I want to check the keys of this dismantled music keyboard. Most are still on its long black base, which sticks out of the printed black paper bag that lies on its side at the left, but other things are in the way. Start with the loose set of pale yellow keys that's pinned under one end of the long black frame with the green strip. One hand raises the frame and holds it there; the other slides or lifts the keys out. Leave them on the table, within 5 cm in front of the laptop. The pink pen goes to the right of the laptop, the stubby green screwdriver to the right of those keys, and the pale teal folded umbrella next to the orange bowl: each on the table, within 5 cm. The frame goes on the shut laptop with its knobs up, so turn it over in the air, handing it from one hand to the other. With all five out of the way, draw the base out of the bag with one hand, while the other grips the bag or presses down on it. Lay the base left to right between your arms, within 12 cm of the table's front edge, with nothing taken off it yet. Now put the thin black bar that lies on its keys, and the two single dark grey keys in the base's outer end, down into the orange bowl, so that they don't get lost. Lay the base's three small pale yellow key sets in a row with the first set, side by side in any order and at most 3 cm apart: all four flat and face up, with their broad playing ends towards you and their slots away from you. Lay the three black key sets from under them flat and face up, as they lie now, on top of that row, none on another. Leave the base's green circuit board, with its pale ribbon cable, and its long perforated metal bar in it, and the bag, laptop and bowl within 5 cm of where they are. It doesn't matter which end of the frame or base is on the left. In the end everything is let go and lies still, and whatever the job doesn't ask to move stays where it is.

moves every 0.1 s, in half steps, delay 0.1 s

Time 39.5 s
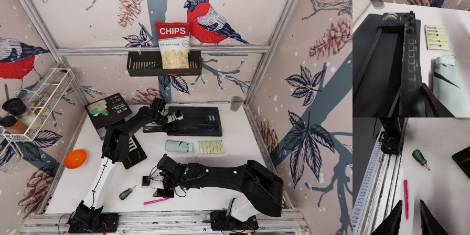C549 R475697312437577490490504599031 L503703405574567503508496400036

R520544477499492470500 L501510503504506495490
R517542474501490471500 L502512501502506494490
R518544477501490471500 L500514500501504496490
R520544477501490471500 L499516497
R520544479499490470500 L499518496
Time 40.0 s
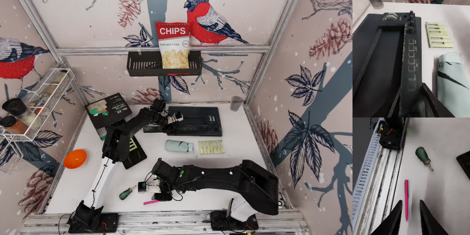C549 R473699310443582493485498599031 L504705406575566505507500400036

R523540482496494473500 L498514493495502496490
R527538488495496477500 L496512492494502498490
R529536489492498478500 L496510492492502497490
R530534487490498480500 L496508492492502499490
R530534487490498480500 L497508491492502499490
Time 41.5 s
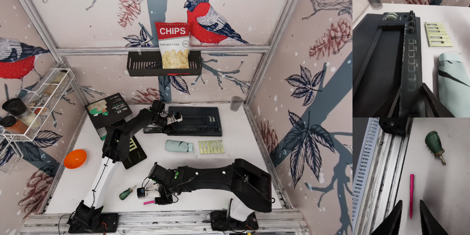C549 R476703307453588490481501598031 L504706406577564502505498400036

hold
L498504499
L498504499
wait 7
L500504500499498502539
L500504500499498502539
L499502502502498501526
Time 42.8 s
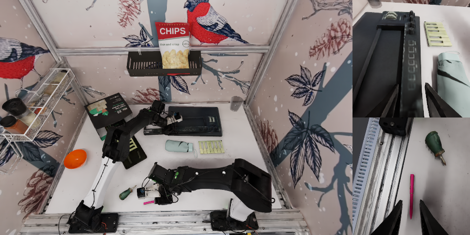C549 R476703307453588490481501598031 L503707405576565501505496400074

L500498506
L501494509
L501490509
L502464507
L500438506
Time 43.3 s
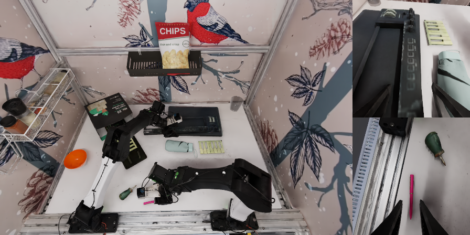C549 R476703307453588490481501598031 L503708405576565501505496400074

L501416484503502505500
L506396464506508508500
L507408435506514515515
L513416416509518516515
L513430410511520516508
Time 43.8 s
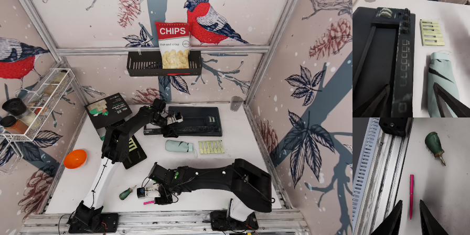C549 R476703307453588490481501598031 L503701398570571498502494400088

L507450429508516513500
L503470448509514511500
L499484460507512511500
L498488461507512511500
L500478468508510507500
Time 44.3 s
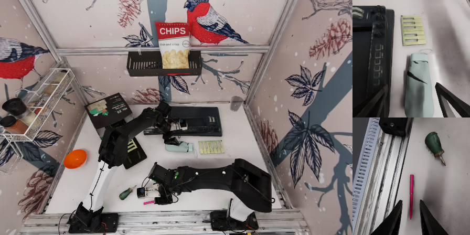C549 R476703307453588490481501598031 L504702385561579491494493400088

L505468472511510504500
L506462475510510501500
L506460481511508499500
L505462485511508499500
L506464483509506499500
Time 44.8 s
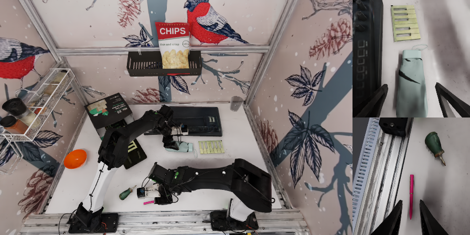C549 R476703307453588490481501598031 L504704380557582489490493401088

L508464484509508499500
L508462488509506497500
L508458496510506495500
L504456499510504495500
L506454502511504493500
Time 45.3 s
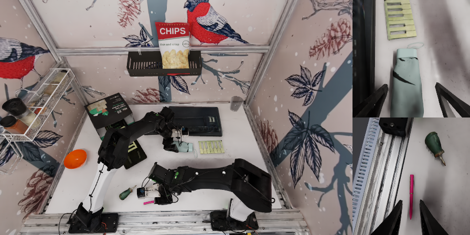C549 R476703307453588490481501598031 L504705378555583488489493401088

L506454502509504492500
L508454503509504492500
L508460503508502494500
L506472500506502496500
L506486500
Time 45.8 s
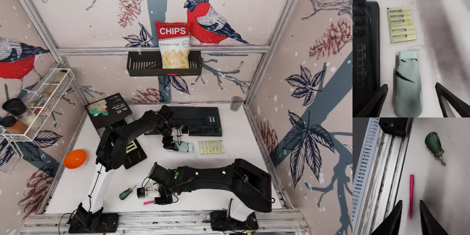C549 R476703307453588490481501598031 L504699379557582491488498401088

L504498499
L503504499
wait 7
R494518498 L508524507498494499500
R490530499 L513540511498490499500
R490534499 L513546511497488501500
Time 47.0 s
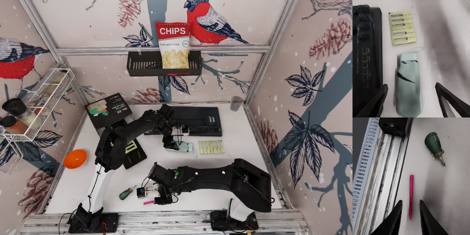C549 R475704307453587490481501598031 L506698380559581493488500401088

R496536499 L505562504495490503500
R499530497 L497570501494492504500
R501528496 L494572500494494506500
R501526496 L493566502494494506500
R501522496 L493558502496496507500
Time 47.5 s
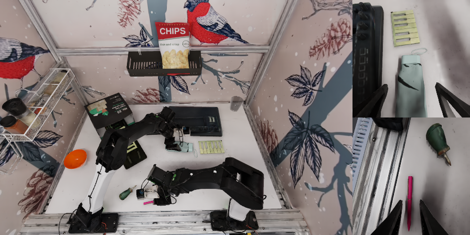C549 R474710308453588490481501598031 L508704380560580495491501400088

R501522496 L492556499496496507500
R503520497 L490558499494496506500
R506522496 L491560497494496506500
R506520496 L491560497493496508500
R506516496 L489552496493496508500
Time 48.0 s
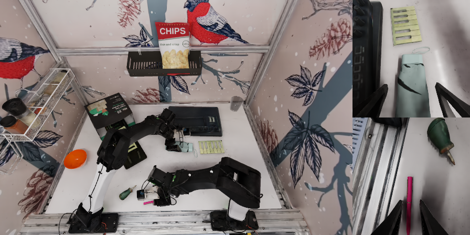C549 R474713308452587490481501598031 L508707380560580495491501400088

R506512496 L489544496494496506500
R506510496 L489540496494496506500
R506510496 L489538494494496506500
R506508496 L489536496494496506500
R503506497 L489536494494496506500
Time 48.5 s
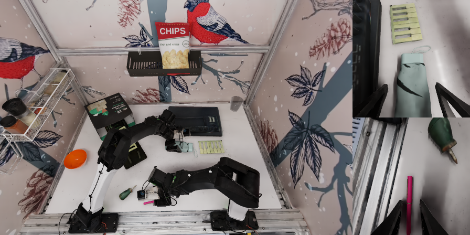C549 R474714308453588490481501598031 L508708380560580495491501400088

R501502496 L489534496494496506500
L491526497496496507500
L496514501
hold
hold
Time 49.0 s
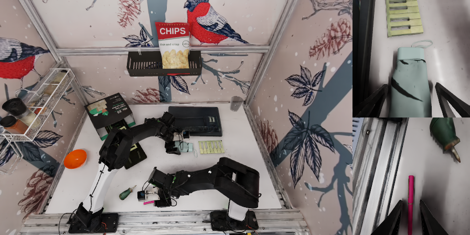C549 R474714307453588490481501598031 L506713380557582494493498400088

hold
hold
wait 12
R502500501500500500476 L500496500501500498460
R500500500500500500476 L500498500501500498460
R500500500500500500489 L500498500501500498460
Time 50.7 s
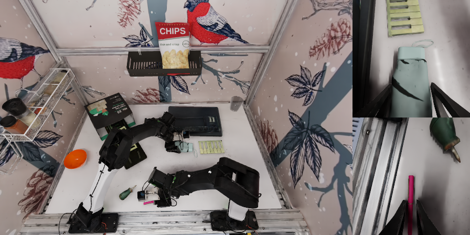C549 R474714307453588490481501598010 L506713380557582494493498400050

L500498500500500500479
L500498500500502500484
L500498500501500498487
L500498500500500500487
L500498500500500500487
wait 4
R500480500 L500468500500494500490
R500462500 L500438500500488500490
R504444501 L488406492500474500490
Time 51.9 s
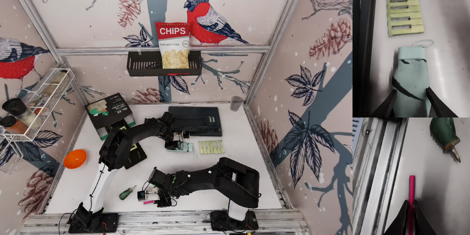C549 R475714307455588489481502598010 L506712379556582494496496400041

R501426504501502503491 L478374484503460499490
R515412513503510505491 L465362478506450496490
R534410520503516505491 L460364480509444492490
R556420527501524503491 L449400483511444493490
R568432531500528500491 L437436485511446493490
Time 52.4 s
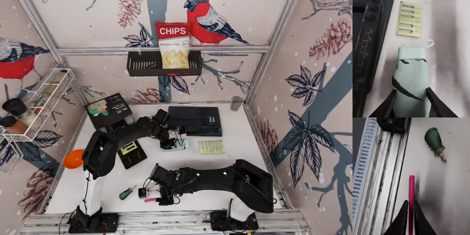C549 R479700308451587493486500599010 L497695373554584507521495402041

R563458525499526497491 L448460493510456495490
R568472523497524495491 L446466497511456493490
R571474528496526494491 L445460501513456492490
R564474530497524495491 L448456499516460491490
R562472535499526497491 L441450501518458491490
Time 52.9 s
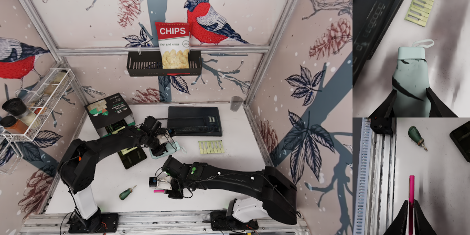C549 R491692315451587501504501600010 L483694363548586519545495411041

R565476539499526497491 L435452504518454491490
R560482535499524497491 L440460503515458492490
R560482541500524500491 L435462499515456492490
R561486546500524500491 L431464498515454492490
R552488539500520500491 L437468500515458492490
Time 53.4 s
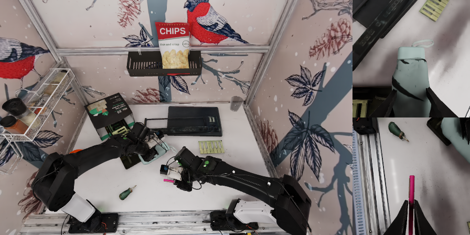C549 R501690323453588509521501598010 L471692358542585530563496423041

R552488545500518500491 L435466499515456494490
R554488547500518500491 L431468498515452494490
R542488537499514502491 L441472499514458496490
R542486544501514504491 L434474497514456496490
R540484549501514504491 L428478495511452497490
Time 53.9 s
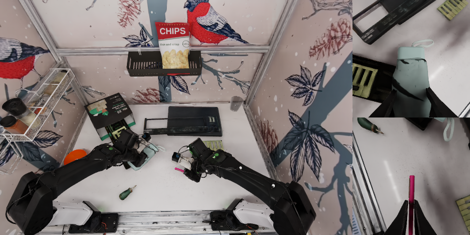C549 R512690333457589516537501593010 L459689354535584542579498439041

R532482542503512505491 L434482495509458497490
R534482549503514505491 L431482492509454499490
R533480558503514505491 L429484491509452499490
R528478554503512505491 L437486492508458501490
R531478559504514506491 L432488490508454501490
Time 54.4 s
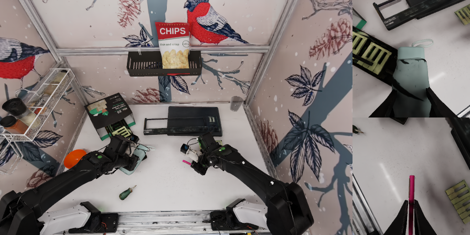C549 R523691345461589522552501585010 L447688348523584550592498461041

R533478559506514506491 L428488489510450501490
R527478553506512506491 L435490493508456501490
R532476563506514506491 L431490492508454501490
R533474570508516507491 L427490490508450501490
R525474563508512507491 L437492492509456503490
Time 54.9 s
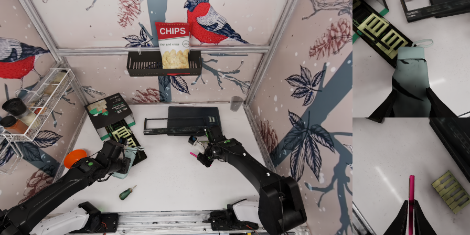C549 R530691353464590526562502578010 L437688345512584553598498481041

R531476565509516505491 L434490489509454503490
R533476570509516505491 L430492489509450503490
R529476565509514505491 L435492491509456503490
R535476571509518505491 L432492488509452505490
R539476574509520505491 L429494487507450504490
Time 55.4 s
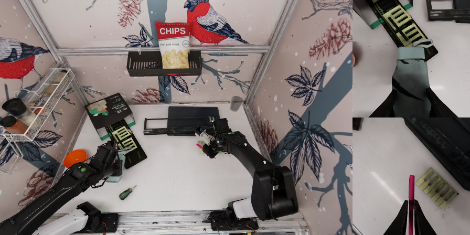C549 R539691364468590531573502569010 L427687340498584555600499506041

R533476566509518505491 L436494489507456504490
R540476570509520505491 L430494487509454505490
R543478573507522504491 L429494485508450507490
R537478567508520503491 L437494487508456507490
R542478571508522503491 L434494484508454507490
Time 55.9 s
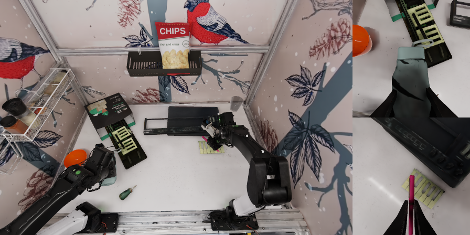C549 R547691375472589535581502559010 L418687337486584552596499528041

R547478573508524503491 L428494482508450507490
R543478567508522501491 L435494485508456507490
R551482570508526501491 L434496484508454509490
R552482572506526500491 L432496482507452511490
R545480568506522500491 L437496485507458511490
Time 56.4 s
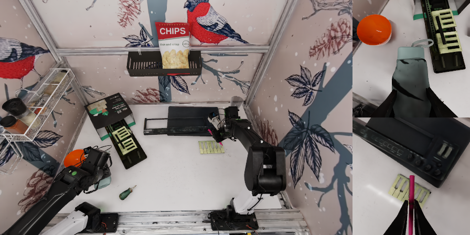C549 R554691385476589539588503548010 L409687333474584547586499550041

R552480572506526500491 L436496483507456511490
R554482571506528500491 L432496482507454511490
R549484563506524500491 L440494484507458511490
R552488564504526499491 L440496484507456511490
R556490567504528499491 L440498484505454510490
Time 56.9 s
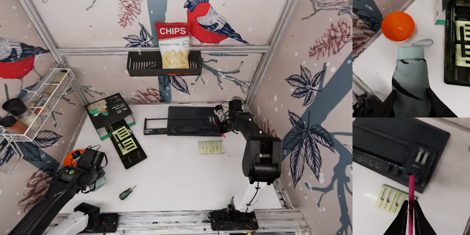C549 R562691397482589543594502535010 L401688330464584540572499569041

R549488561504524499491 L445496488506460513490
R554500560503528499491 L445498488504458512490
R558508561503530499491 L445498488504456512490
R549508554503526499491 L447496489504460512490
R552522551504528499491 L449496489506458515490
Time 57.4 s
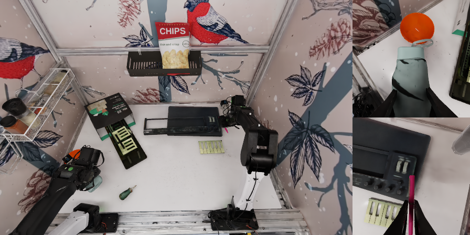C549 R571695408490589544598502518010 L393690327455585528552499586041

R552530551504530499491 L448494491506456515490
R546522551507526498491 L452492492506460515490
R544528551509526499491 L451492494506458515490
R541528547509524497491 L454488499508458515490
R539524547511522497491 L455484502509460516490
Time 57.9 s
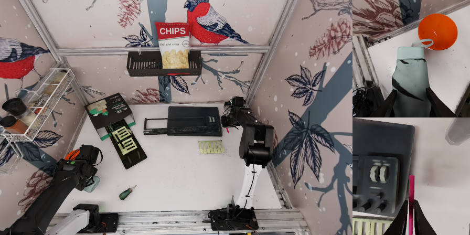C549 R577705414496590543600502505010 L388693325449585513531504595041

R533524540511516497491 L456482504509462516490
R527518532511512497491 L456480504511464516490
R522514528511508497491 L459482503509466516490
R520516522507506498491 L461482502509472516490
R516520514504506499491 L466480501508478515490
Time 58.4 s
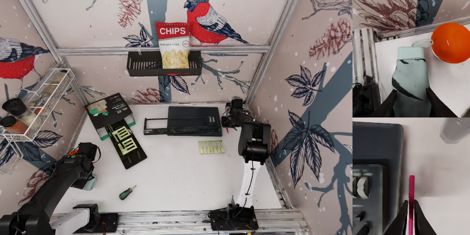C549 R579709417499588547600501500010 L385694325448585505513502599041

R516522508503506499491 L464480501507476517490
R515518507 L464480501505474516490
R515518507 L460484499503472516490
R513518506 L460484499503470516490
R513518504 L463482498503476516490
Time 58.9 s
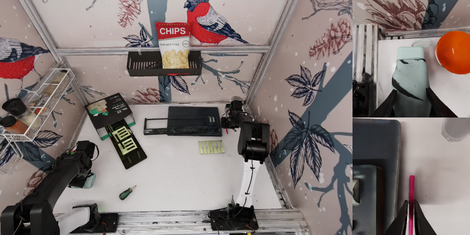C549 R579712418499588547600502499010 L382695325447585497499502600041

R513512504 L471480499503484518490
R513508506 L475478498503490518490
R513504506 L477478499503494518490
R513504506 L477478499501496517490
R513504504 L477478499501496517490
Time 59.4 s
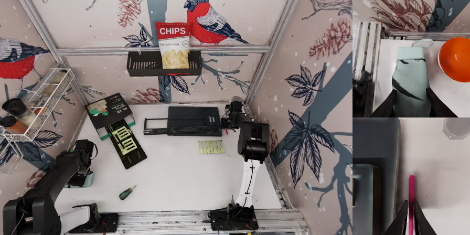C549 R579713418499588547600502499010 L381695325447584496494501600041

R511504504 L480480497501496515490
R508502503 L485486495499498510490
R503500503 L489492494498498506490
L496494494
L497496497
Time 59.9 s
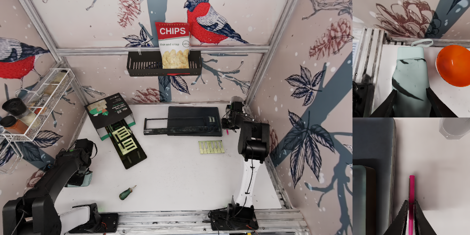C549 R581714418500588548600501498010 L378693325442581495493500600041

hold
hold
hold
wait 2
R500498500500500500515 L501530504
R500498500500500500515 L500558506
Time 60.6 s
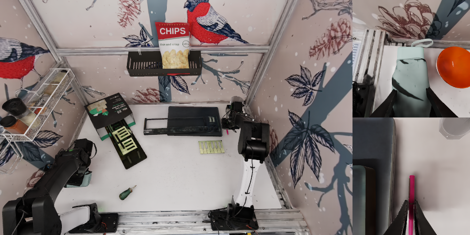C549 R581714418500588548600501498012 L378692325441581495492500600042

R500498500500500500512 L500562506
L499568508
L498560518
L498560518
L497554514
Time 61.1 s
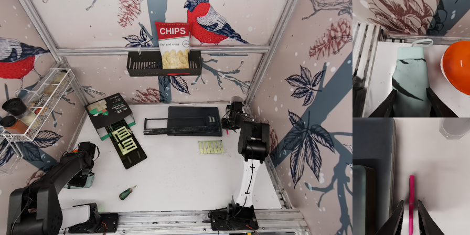C549 R581714418500588548600501498024 L377704327441581494492501600042

L498544512
L501538511
L502536507
L503536503
L504534501
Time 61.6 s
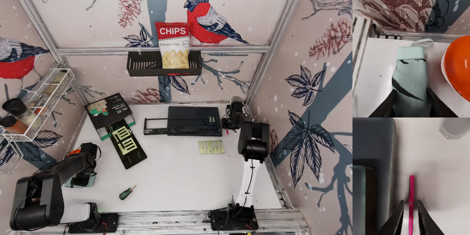C549 R581714418500588548600501498024 L377707329441581496492499600042

L504534499
L505534497
L504528493
L505524491
L505520491
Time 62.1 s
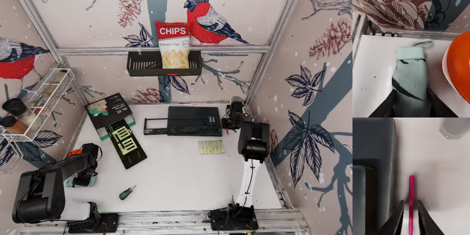C549 R581714418500588548600501498024 L376710331441581496492499600042

L506518489
L506518487
L506518487
L506516489
L506510496
